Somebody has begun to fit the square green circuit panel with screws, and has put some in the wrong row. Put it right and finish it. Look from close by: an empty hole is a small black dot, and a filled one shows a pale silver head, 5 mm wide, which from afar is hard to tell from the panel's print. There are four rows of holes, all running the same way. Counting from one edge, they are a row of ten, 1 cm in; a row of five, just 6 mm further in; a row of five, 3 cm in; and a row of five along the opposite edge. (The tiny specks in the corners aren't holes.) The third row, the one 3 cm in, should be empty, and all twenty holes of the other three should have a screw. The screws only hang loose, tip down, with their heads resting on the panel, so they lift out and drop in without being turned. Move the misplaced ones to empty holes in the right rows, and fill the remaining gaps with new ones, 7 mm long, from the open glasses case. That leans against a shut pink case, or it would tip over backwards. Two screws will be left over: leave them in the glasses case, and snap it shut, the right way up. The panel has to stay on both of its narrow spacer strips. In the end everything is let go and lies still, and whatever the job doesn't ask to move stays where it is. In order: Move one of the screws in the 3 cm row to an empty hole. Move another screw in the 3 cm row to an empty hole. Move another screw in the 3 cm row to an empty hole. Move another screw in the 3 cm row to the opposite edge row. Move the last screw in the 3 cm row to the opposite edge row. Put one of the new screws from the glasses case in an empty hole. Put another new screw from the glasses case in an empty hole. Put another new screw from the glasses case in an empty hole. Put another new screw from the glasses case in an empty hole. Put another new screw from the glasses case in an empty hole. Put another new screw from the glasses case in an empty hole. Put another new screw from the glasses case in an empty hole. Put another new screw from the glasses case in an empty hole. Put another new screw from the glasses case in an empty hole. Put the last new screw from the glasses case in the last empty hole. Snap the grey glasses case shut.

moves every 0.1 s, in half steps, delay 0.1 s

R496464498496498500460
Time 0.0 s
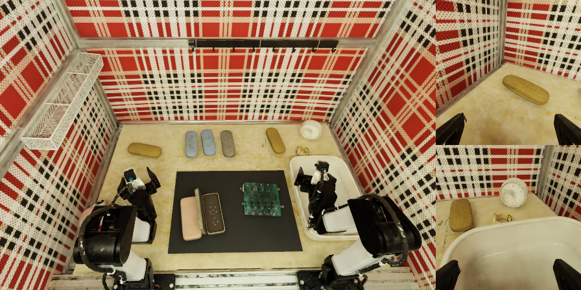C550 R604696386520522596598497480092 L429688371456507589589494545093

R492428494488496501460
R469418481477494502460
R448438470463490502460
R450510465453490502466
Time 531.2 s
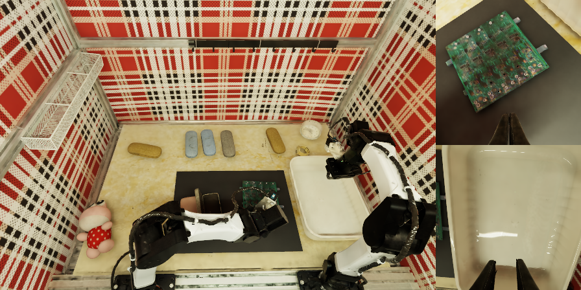C550 R612681369498599515599500513020 L548702341528579554580512441003

L495498496466542534500
L492504494465542536500
L490504493463540535500
L487500494463540535500
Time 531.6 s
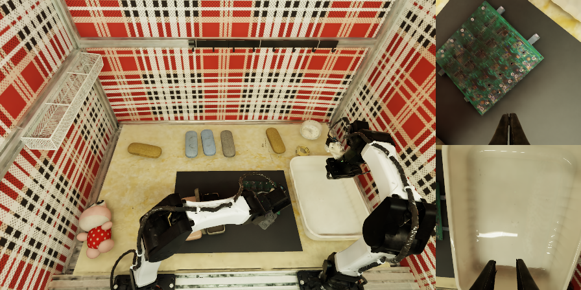C550 R612681369498599515599500513020 L549702343524589538568513427003

L486498491464540534500
L483498489463540535500
L479498488463540535500
L477496487463540535500
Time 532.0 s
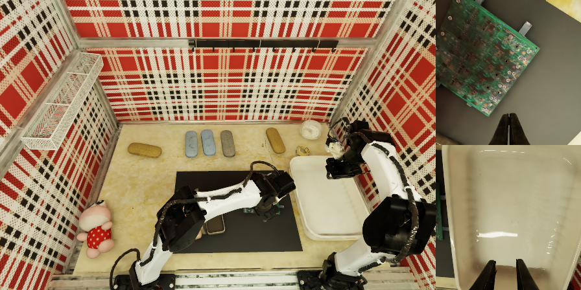C550 R612681369498599515599500513020 L550702346514597519550510414003

L474496485462540537500
L470494483467532531500
L468494480473524525500
L461498479480514519500
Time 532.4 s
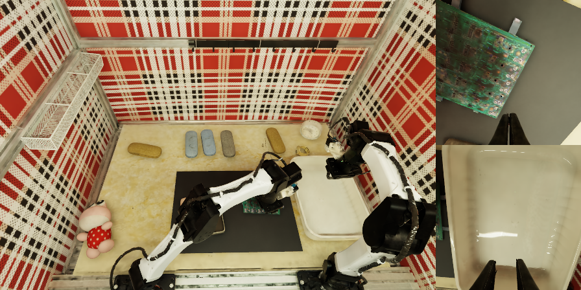C550 R612681369498599515599500513020 L551703348504600506534504406003

L469500485486508511500
L479516497490502506500
L488530503492500503500
L489532504492500503500
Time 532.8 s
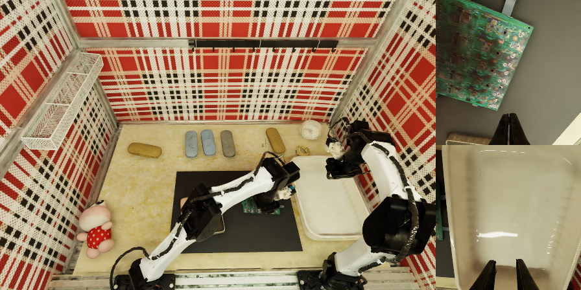C550 R612681369498599515599500513020 L548704347499600502531502405003

L496532505
L500528504
L500522504
L498520504
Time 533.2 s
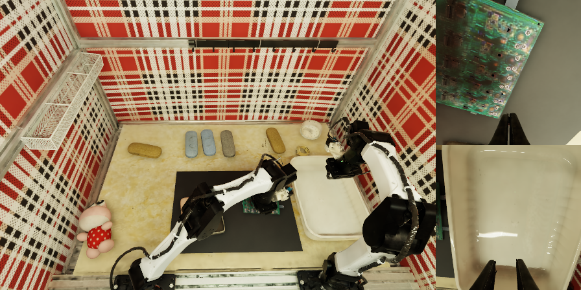C550 R612681369498599515599500513020 L548709348498600501531501405003

L498518504
L496520503
L499520502
L497516501
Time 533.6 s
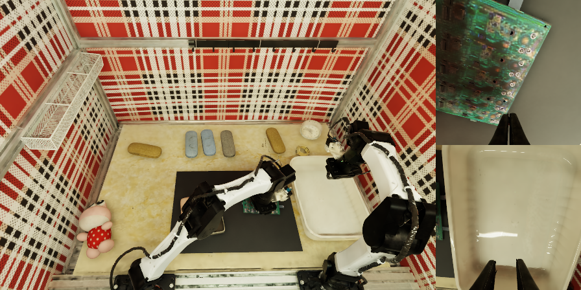C550 R612681369498599515599500513020 L548712349498600501530501405003

L498510499
L496504498
L496502498
L495502496
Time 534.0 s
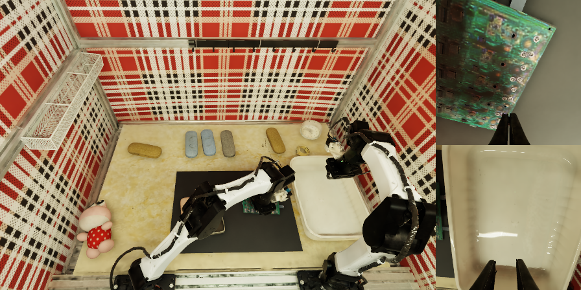C550 R612681369498599515599500513020 L548713350499600501530501405003

L495502496
L497500496
L497500496
L497500496
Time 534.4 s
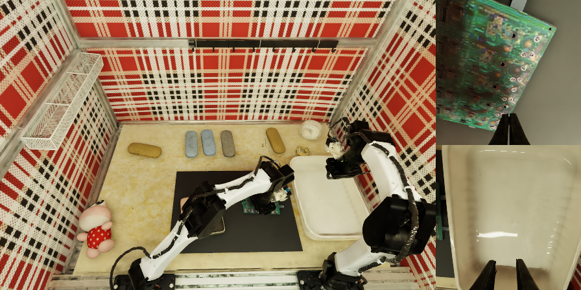C550 R612681369498599515599500513020 L548714350499600499531500405003

hold
L500496500
L499494502
L501494503
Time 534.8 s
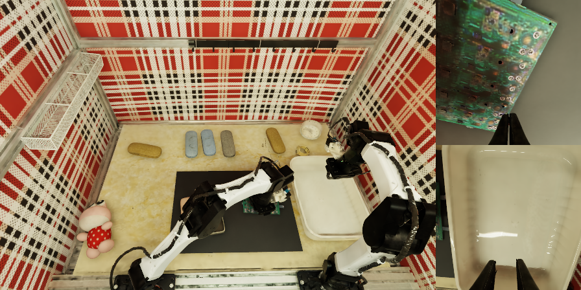C550 R612681369498599515599500513020 L547714349498600498531499405003

L501494503
L501496503
L504496502
L504496502
L504496502
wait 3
L500504504
L499508506
L497514510
L497516510
L498518508
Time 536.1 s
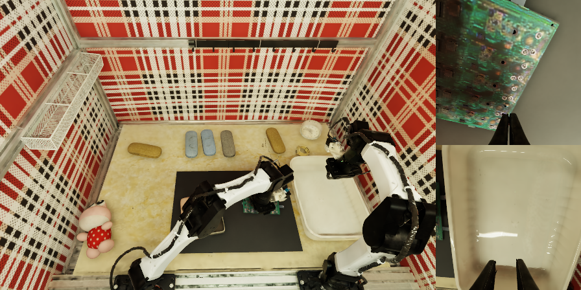C550 R612681369498599515599500513020 L547714350499600499531499405003

L500522504
L500520500
L498520499
L496520498
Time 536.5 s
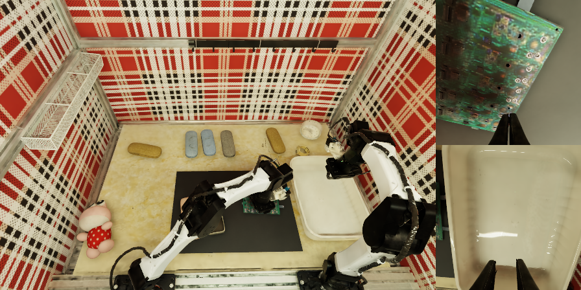C550 R612681369498599515599500513020 L547714351500600499531500405003

L496520498
L496522498
L496518498
L496514498
